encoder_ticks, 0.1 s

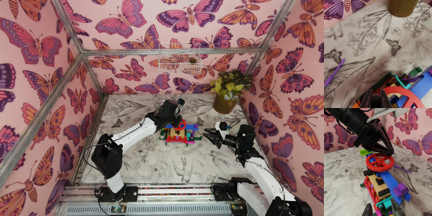R joints -3 52 24 6 -62 -20, 251 -168 214, 49 86 -16, 87 -49 1, 23. L joints -42 99 80 -23 0 1, 366 -28 203, 56 -50 -65, -68 -73 -2, 13. Camera -120 61 885, 63 1 -78, -1 -100 -2
2011,2639,2322,2119,1339,1816,23,1567,3175,2960,1790,2046,2061,13

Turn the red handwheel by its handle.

2011,2639,2322,2119,1339,1816,23,1560,3191,2966,1811,2063,2056,7
